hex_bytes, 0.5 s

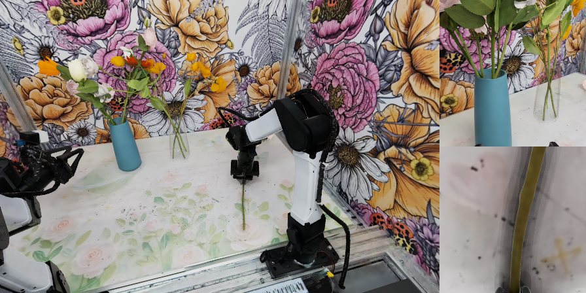R 93 618 652, 1 98 19, 100 0 -8, 13. L -424 389 535, 35 -8 93, 93 -2 -36, 45. Camera 633, 0 57 82, 100 0 0

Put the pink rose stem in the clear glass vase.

83583663179E8A5807FFF800800800800800800837
